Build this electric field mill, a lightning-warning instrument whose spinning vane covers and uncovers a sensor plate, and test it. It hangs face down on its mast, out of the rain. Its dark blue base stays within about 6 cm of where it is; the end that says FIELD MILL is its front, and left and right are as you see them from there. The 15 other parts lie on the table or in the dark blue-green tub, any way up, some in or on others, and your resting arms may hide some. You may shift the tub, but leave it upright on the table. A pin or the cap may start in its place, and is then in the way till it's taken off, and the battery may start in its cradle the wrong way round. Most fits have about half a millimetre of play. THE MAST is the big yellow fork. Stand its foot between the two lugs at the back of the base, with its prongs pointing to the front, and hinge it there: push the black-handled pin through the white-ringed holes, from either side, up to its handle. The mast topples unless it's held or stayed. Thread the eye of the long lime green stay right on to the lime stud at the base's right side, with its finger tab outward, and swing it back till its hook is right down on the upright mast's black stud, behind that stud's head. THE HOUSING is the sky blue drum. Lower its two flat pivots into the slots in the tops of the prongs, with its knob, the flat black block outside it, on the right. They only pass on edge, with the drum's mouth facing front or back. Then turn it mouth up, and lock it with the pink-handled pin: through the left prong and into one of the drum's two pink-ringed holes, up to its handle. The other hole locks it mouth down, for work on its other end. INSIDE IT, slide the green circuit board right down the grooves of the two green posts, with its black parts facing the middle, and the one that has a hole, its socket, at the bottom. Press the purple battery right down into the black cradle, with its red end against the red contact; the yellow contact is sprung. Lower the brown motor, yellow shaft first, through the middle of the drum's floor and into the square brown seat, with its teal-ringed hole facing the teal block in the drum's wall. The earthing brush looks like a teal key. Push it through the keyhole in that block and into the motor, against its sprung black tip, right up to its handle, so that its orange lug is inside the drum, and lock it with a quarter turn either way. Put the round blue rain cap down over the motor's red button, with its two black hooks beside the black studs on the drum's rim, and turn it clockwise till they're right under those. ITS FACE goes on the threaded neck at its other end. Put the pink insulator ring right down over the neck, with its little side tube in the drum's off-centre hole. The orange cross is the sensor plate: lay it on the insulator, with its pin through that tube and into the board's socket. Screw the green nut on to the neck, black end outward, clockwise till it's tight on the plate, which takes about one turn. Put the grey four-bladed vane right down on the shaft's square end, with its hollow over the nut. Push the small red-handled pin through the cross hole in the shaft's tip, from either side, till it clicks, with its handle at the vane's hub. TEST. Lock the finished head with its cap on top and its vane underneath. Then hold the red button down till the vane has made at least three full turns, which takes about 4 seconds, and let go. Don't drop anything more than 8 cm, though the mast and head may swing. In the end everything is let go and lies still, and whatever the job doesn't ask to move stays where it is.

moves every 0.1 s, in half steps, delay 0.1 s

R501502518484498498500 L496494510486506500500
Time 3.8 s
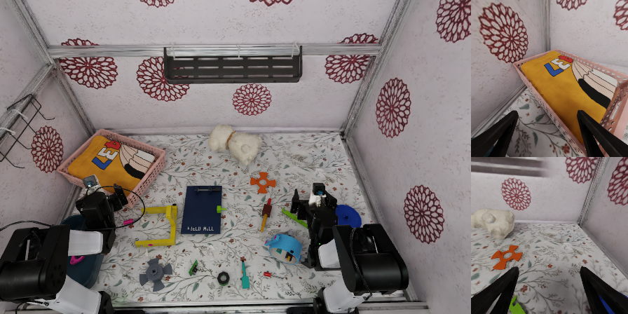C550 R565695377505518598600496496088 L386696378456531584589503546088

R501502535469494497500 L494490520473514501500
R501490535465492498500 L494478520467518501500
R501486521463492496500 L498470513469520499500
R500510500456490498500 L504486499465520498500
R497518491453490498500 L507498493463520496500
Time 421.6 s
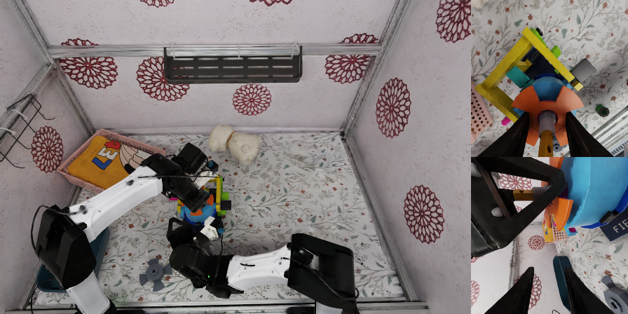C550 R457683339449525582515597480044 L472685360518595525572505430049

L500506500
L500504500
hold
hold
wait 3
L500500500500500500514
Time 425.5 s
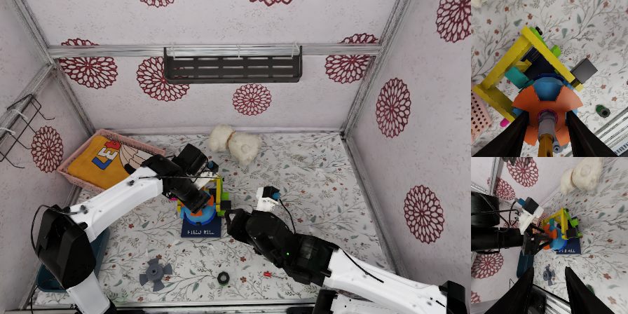C550 R502664338447549569573568509044 L472686360518595525572505430055

R543496495518448466500 L495462491499500501500
R540488490519448474500 L496432484497500503523
R534484484519448476500 L502410479499502501523
R522484479519454482500 L502418476497502503513
R519480476520454486500 L511438456494506503500
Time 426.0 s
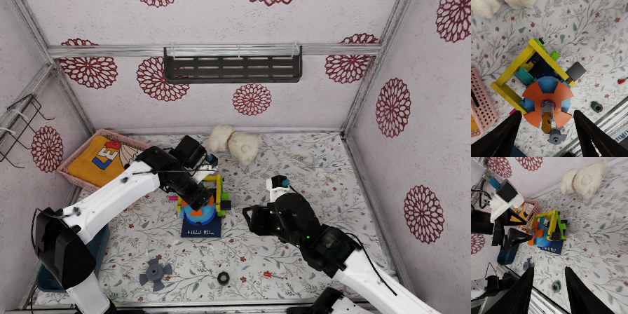C550 R514666341443556561581551529044 L474674360520594527571505430077

R522472476523456489500 L520448445494510503500
R523470478523460492500 L525454443494510503500
R522466476527460493500 L534472437497512500500
R518462472528458495500 L538496430497514500500
R518460472530460496500 L537514429496514501500
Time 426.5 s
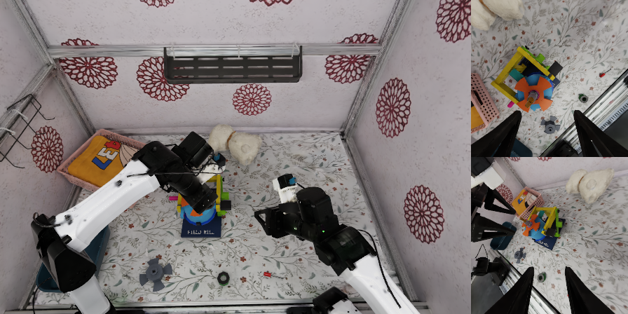C550 R521665340437555555578542547044 L480666349522595524565504424077

R516456471533462496500 L537532431496514501500
R513450471537462498500 L535540438497512500500
R512446472538466499500 L534544443499510499500
R509442483541470499500 L531536448500510497500
R504440490542476501500 L529530455503508494500
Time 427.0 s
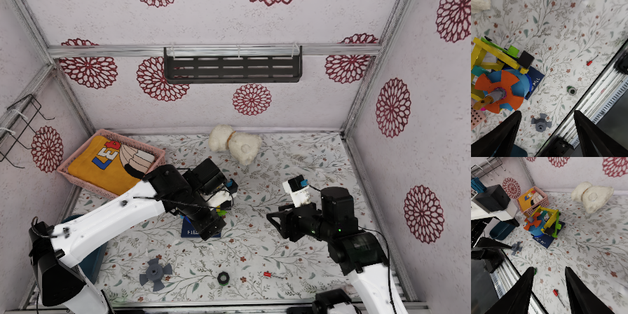C550 R528662338432550554572531562044 L486674334522596518556502417077

R504436499544480499500 L526530458504508496500
R507434504547484500500 L525530457503508497500
R494450525547482497500 L526540455503510497500
R482468545545482495500 L526550452503512494500
R475486555540482495500 L524554452503512494500
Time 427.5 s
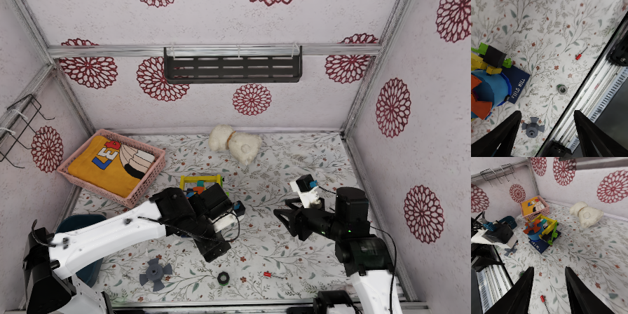C550 R530657342430540559569515571044 L489682323525596515548501412077

R463510557533482496500 L523560461503510494500
R455514557533484496500 L527564471503508494500
R449512554534484498500 L525570476504506496500
R449516548533488496500 L517574478503506497500
R452516540531490498500 L513570482501504499500
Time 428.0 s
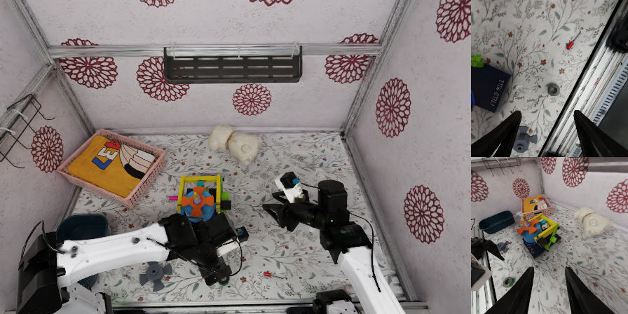C550 R522669352426540554561509578044 L490696313526596512541500409077

R454510530530490499500 L509564489503502500500
R464498526525492501500 L510552493503502500500
R471494519521494502500 L507546496501502501500
R476494512518496502500 L504542499501500504500
R479498504516496502500 L503540500501500507500
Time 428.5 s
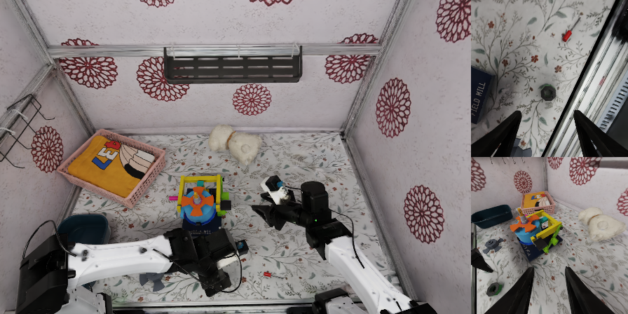C550 R516676355424539552557503582044 L490705311527596512540500408077

R480498502511496503500 L500536500500500508500
R483494502510496502500 L497534500500500508500
R483492502510496502500 L494534500500498508500
R484494501508496503500 L494534500500498508500
R486498500508496503500 L494534500500500508500
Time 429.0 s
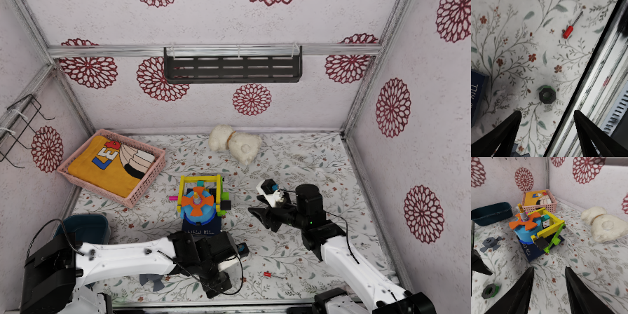C550 R514680355424539551556502583044 L491708311526596511539500408077

R486496500507496502500 L496532498500500508500
R487488501508496503500 L496526498500500508500
R490482501508496503500 L496522498500500508500
R490480501510496504500 L494520500501500507500
R492480500510496504500 L496520501501500507500
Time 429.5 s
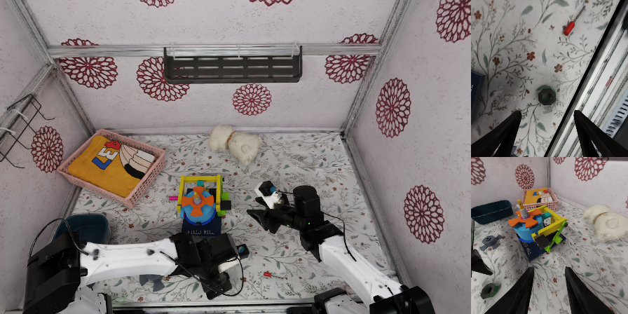C550 R513682355423540550556502583044 L490709310525596511539500408077

R492480500510496504500 L494520500501500507500
R492484500508498503500 L496516501500500506500
R494488497506498503500 L496510501
R496492496 L499504501
R500494497
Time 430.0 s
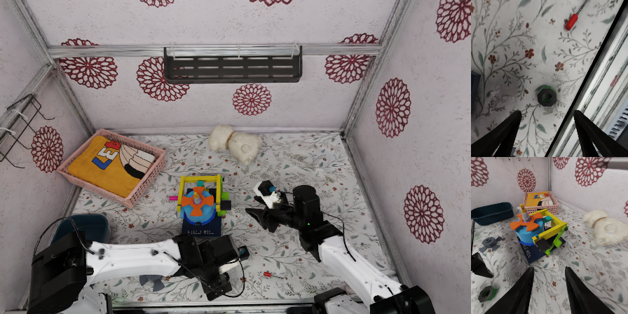C550 R512680355422537551555500584044 L490712310523597511539501408077

R500494500
hold
hold
hold
L503518503500496500481
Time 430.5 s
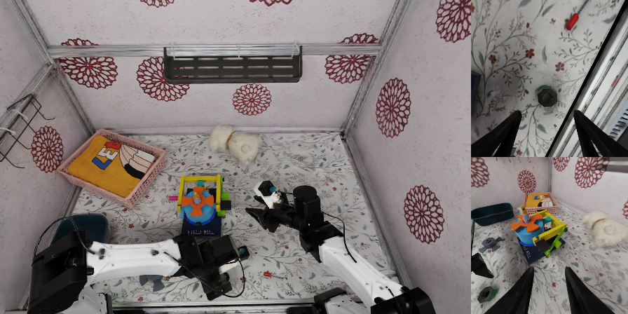C550 R512679355422537551555499584044 L490712310523597511539501408077

L506532503500494500481
L507534504501492501489
L510530504501494499500
L515520505502496496500
L514518506
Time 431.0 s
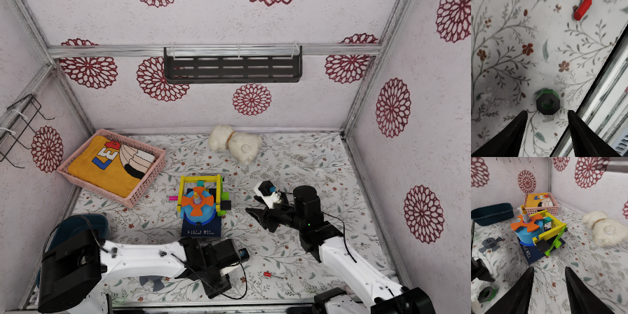C550 R512679355422537551555499584044 L490718311521597511542502409059

L511512503
L508510503
L508510503
L508512503
L507514502
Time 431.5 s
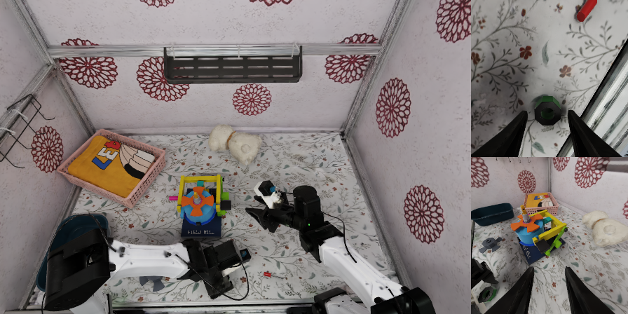C550 R512679355422537551555499584044 L492721311521597512542501409059

L507514502
L504508502
L504504502
L504500502501498499487
L503498500501498499487
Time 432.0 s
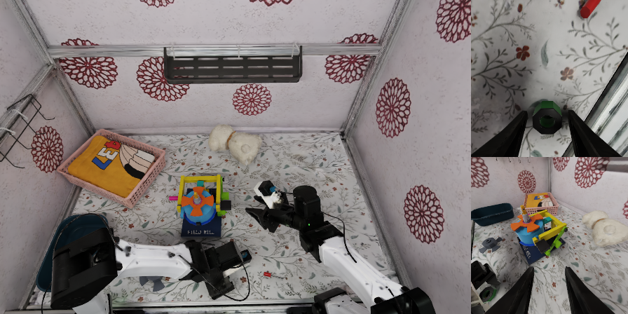C550 R512679355422537551555500584044 L492723312522597512542501409054

L503500500500498500493
hold
hold
hold
L501496499500500500477
